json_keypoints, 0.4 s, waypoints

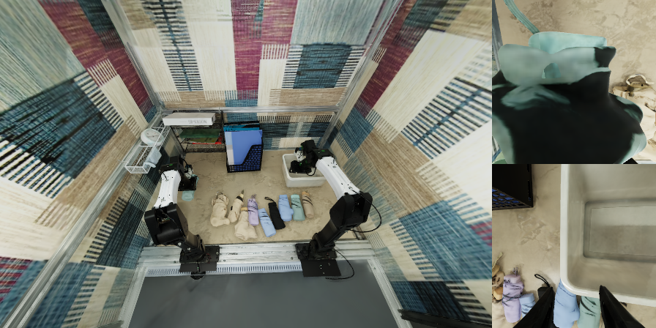R 389 -237 195, 34 17 -92, 5 -99 -16, 50. L 309 379 155, 19 0 -98, 1 -100 0, 47. Camera -112 59 889, 63 -1 -78, -2 -100 -1
{"right": {"points": [347.9, -257.4, 305.6, 387.6, -202.5, 200.5, 391.0, -271.4, 189.1]}, "left": {"points": [286.4, 378.4, 273.1, 309.2, 345.4, 155.2, 308.8, 412.1, 155.3]}}

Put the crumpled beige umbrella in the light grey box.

{"right": {"points": [297.3, -112.0, 293.4, 333.6, -43.4, 195.5, 337.2, -109.7, 175.0]}, "left": {"points": [286.5, 378.3, 273.1, 309.1, 352.4, 155.2, 308.8, 405.1, 155.3]}}
